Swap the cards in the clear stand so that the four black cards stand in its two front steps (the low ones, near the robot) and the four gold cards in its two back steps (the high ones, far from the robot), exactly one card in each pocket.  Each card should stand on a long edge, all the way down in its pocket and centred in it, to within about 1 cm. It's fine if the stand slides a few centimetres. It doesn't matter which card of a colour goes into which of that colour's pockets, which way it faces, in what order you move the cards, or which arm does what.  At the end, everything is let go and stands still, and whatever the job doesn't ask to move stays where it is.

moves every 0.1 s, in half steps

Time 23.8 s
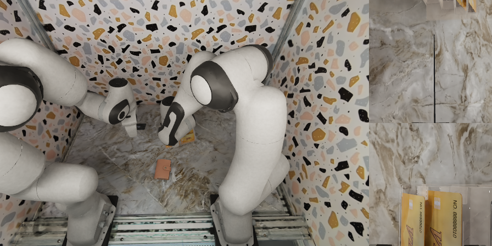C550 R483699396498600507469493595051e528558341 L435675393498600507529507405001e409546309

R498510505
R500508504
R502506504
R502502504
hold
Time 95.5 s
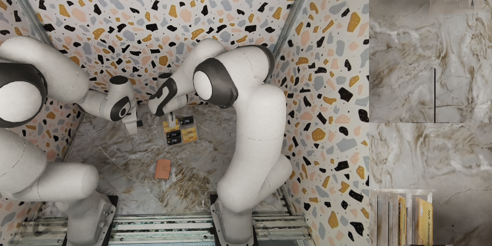C550 R481687414503600491472510596005e530559344 L435674397498600507527507404001e410546312

R533426490504498500500
R561442485510498502500
R586468477515498505500
R600496469517496504500
R609514460518496506500
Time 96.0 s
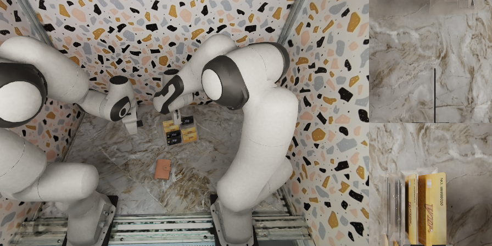C550 R489681414501600496474505596005e535555339 L435674397498600507527507404001e410546312

R609520456518496506500
R608516457519494505500
R598522459518494506500
R584526462515494505500
R568528467513496505500
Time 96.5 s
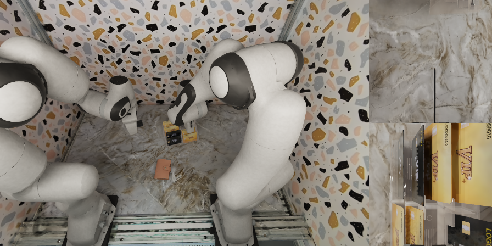C550 R504688409499600504473496596005e539553337 L435674397498600507527507404001e410546312

R551520472512496503500
R535522481510496502500
R522522486507494501500
R516526491504496500500
R515528494
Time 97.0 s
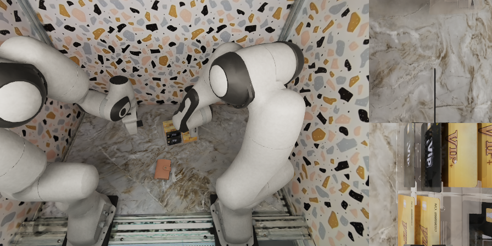C550 R508692407498600507473493596005e539554338 L435674397498600507527507404001e410546312

R513528495
R512528497
R512526497
R511524500
R511518500
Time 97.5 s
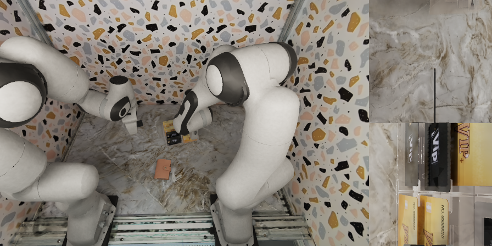C550 R508696406499600506473494596005e538555341 L435674397498600507527507404001e410546312

R509512501
R507506501
R508504503
R508502503
R508502503
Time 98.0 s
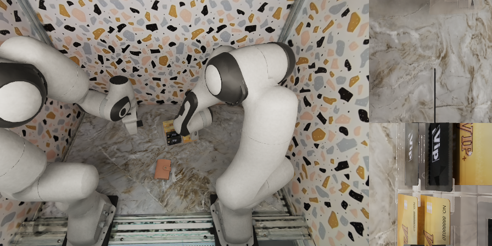C550 R508697406498600507472493596005e538556342 L435674397498600507527507404001e410546312

R507502501
R507504497
R505502496
R504502494
R504500494
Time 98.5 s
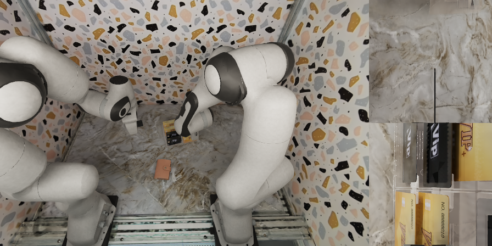C550 R509698406498600508472492596005e538556343 L435674397498600507527507404001e410546312

R503498497
R501496497
R501496497
R501496497
R501496497
R501496497
R501496497
R501496497
R501496497
R501496497
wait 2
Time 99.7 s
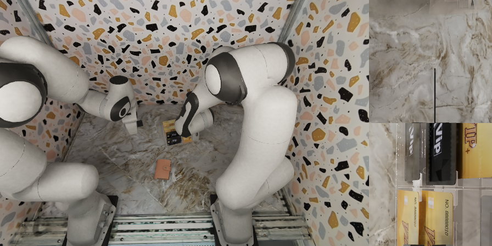C550 R510698406498600508472492596005e538556343 L435674397498600507527507404001e410546312

R498496501
R496496502
R496498502
hold
hold
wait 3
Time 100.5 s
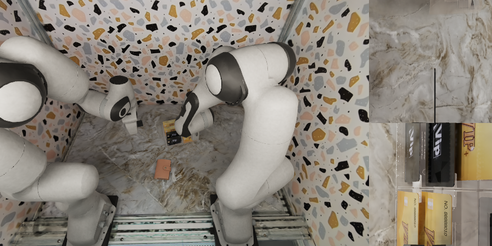C550 R509697406498600508472491596005e538556342 L435674397498600507527507404001e410546312

R500502500500500500540
R500504500500500500540
R500504500500500500531
R500504500500500500510
hold
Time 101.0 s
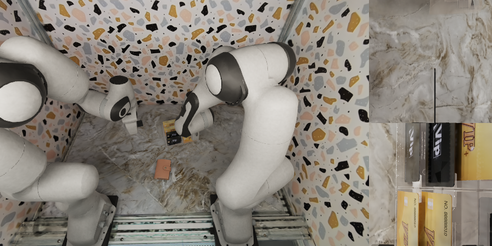C550 R509697406498600508472491596048e538556342 L435674397498600507527507404001e410546312

hold
R500508500
R500514500
R500518500
R500522500
R500520500
R499518503
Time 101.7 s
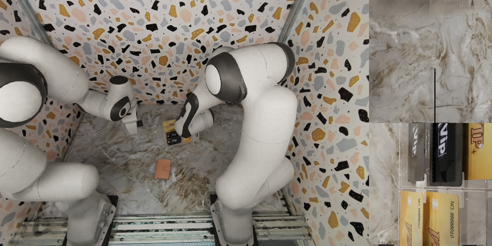C550 R510699405498600507472493596048e538556343 L435674397498600507527507404001e410546312

R498514505
R498512505
R497510508
R497510508
R498510505
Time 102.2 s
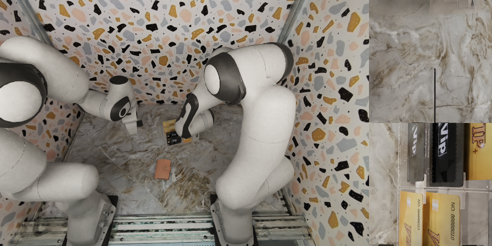C550 R510699405498600508472492596048e537557344 L435674397498600507527507404001e410546312

R498508505
R500504504
R500500504
R498498505
R499498507
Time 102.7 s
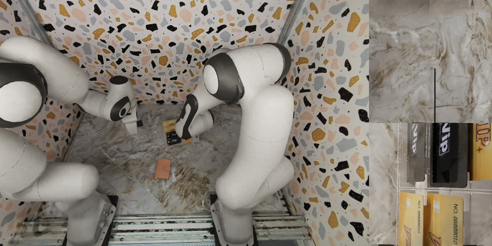C550 R510700405498600508472491596048e537558345 L435674397498600507527507404001e410546312

R500498504
R500498504
hold
hold
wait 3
R502500499497498499460
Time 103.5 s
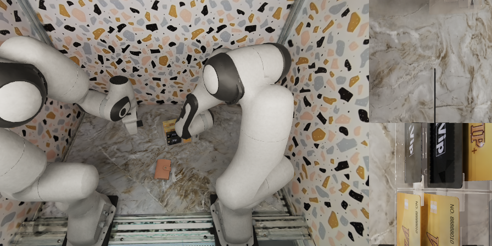C550 R509700406498600509472491596042e537558345 L435674397498600507527507404001e410546312

R501500497497498499460
R501498497497498499465
R501498497500498500486
R501498497
R501498497
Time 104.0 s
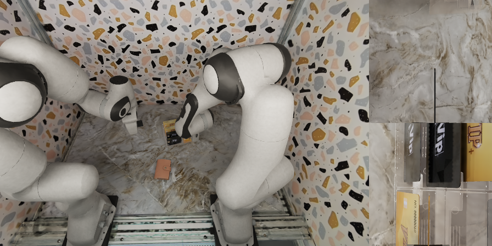C550 R509700406498600508472492596001e537557344 L435674397498600507527507404001e410546312

R502494495
R501490493
R502480495
R502470495
R503460497503498501499
R502450499
R502440499
R501434497
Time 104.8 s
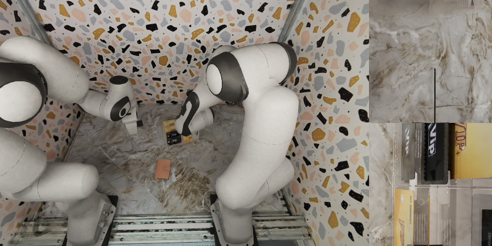C550 R510696407498600509472491596001e539555341 L435674397498600507527507404001e410546312

R499422503493498499499
R496414506486498497499
R491426519481498497499
R486444528481500497499
R481466527482502499499
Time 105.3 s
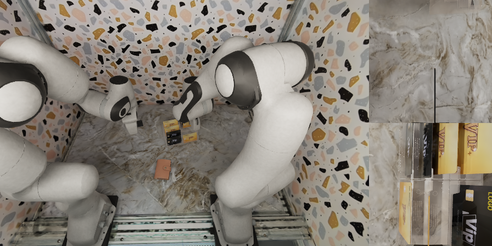C550 R510684411503600501470500595001e542552335 L435674397498600507527507404001e410546312

R479484522484502503499
R478502516486502504499
R477514512489500505499
R479522511490500507499
R478522509490502507499
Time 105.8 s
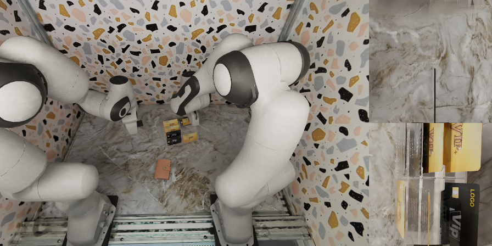C550 R510683414506600495470506595001e541553337 L435674397498600507527507404001e410546312

R479520511492502506499
R478516509492502506499
R479510507494502507499
R481506501494502507499
R482502499496502506499
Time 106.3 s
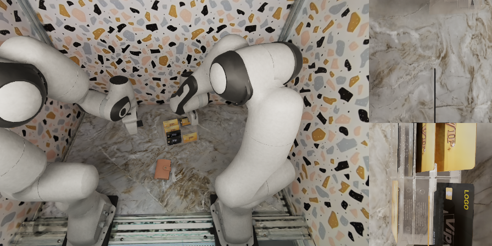C550 R509686416506600493471508595001e540555341 L435674397498600507527507404001e410546312

R483500496497502508499
R483498496497502508499
R483500496497502508499
R485500495496502506499
R490500498
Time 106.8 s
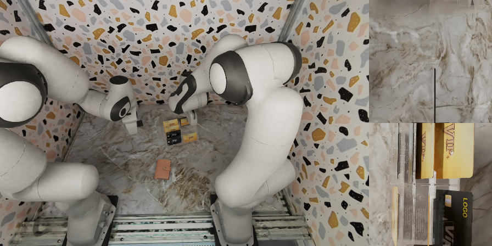C550 R507685416504600492471509595001e540555341 L435674397498600507527507404001e410546312

R496500500
hold
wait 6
R500504500
R500510500
R501518497
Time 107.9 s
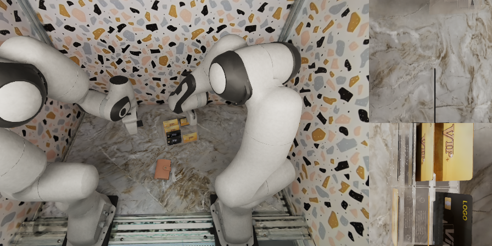C550 R507686416503600491471510595001e540555342 L435674397498600507527507404001e410546312

R499524498
R502524495
R502522490
R504518490
R503520492
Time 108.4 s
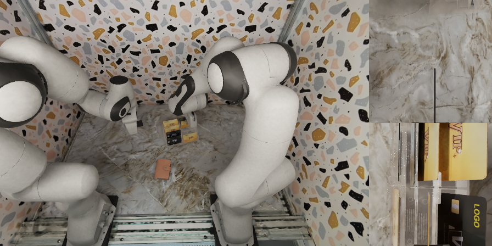C550 R507690415504599489471511595001e539556344 L435674397498600507527507404001e410546312

R501522493
R502522495
R505522491
R506520489
R506516489
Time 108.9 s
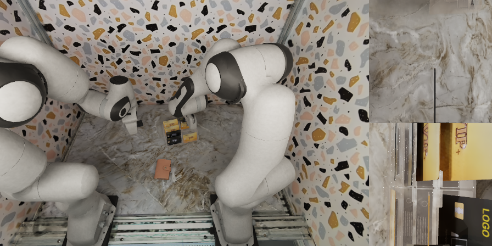C550 R507693414503599489471512595001e538558346 L435674397498600507527507404001e410546312

R508510484
R510504478
R509502481
R508500484
R507496486505502502499
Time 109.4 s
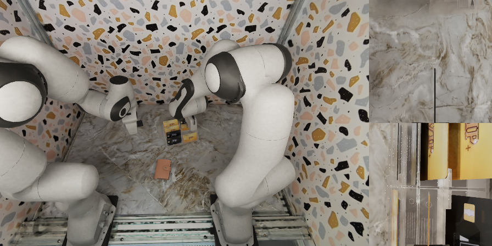C550 R508694413503599489471512595001e538558346 L435674397498600507527507404001e410546312

R506496489505502502499
R506494489505502502499
R505494487
R505494487
R504494490
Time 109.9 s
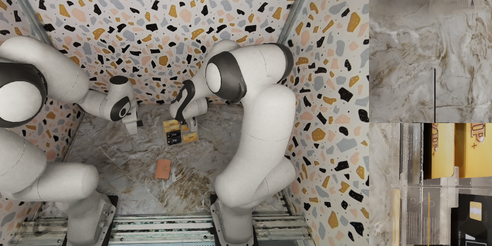C550 R508695412503600491471510595001e539557345 L435674397498600507527507404001e410546312

R502494495
R500494500
R497496503
R497498503
hold
